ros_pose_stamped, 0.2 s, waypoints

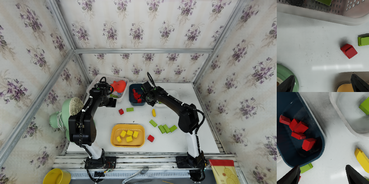R 429 -22 126, 44 10 -89, -46 -83 -32, 74. L 369 287 141, 26 -1 -97, -5 -100 0, 89. Camera -123 64 889, 64 -1 -77, -1 -100 1
right_pose: {position: {x: 0.4287, y: -0.0220, z: 0.1258}, orientation: {x: -0.935, y: 0.271, z: -0.201, w: 0.110}}
right_gripper: {position: 0.0738}
left_pose: {position: {x: 0.3689, y: 0.2867, z: 0.1408}, orientation: {x: 0.991, y: -0.024, z: 0.129, w: 0.002}}
left_gripper: {position: 0.0894}

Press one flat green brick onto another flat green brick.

right_pose: {position: {x: 0.3801, y: -0.0512, z: 0.1265}, orientation: {x: -0.926, y: 0.338, z: -0.143, w: 0.094}}
right_gripper: {position: 0.0745}
left_pose: {position: {x: 0.3687, y: 0.2867, z: 0.1409}, orientation: {x: 0.991, y: -0.025, z: 0.129, w: 0.002}}
